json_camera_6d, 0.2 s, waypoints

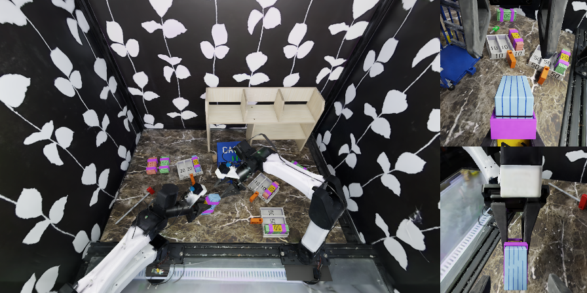R 1 176 722, -78 62 6, -42 -60 68, 55. L -56 237 738, 83 4 55, 43 59 -69, 26. Camera 883, 1 -64 -77
{"right": {"position": [0.001, 0.176, 0.722], "rotation": [-0.459, -0.509, -0.729, -0.424, -0.596, 0.683], "gripper": 0.055}, "left": {"position": [-0.056, 0.237, 0.738], "rotation": [0.351, -0.807, -0.476, 0.426, 0.590, -0.686], "gripper": 0.026}}

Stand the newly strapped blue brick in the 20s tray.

{"right": {"position": [0.035, 0.178, 0.742], "rotation": [-0.570, -0.498, -0.654, -0.344, -0.578, 0.740], "gripper": 0.056}, "left": {"position": [-0.068, 0.228, 0.753], "rotation": [0.347, -0.850, -0.397, 0.505, 0.525, -0.685], "gripper": 0.010}}
